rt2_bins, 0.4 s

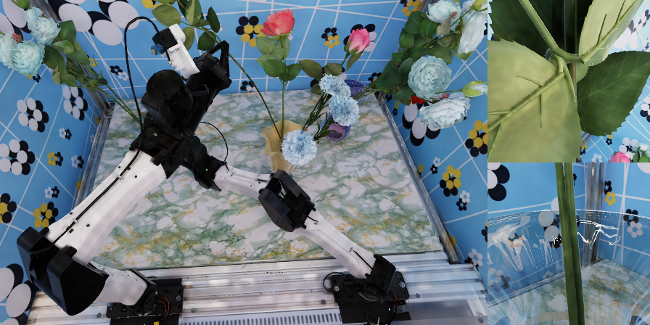R 454 300 153, 59 80 5, 80 -60 0, 72. L 407 52 485, 86 -45 23, -48 -58 66, 4. Camera -88 29 827, 53 -1 -85, -5 -100 -2

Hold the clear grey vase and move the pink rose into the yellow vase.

0 128 128 128 128 128 128 91 135 106 80 134 132 102 255
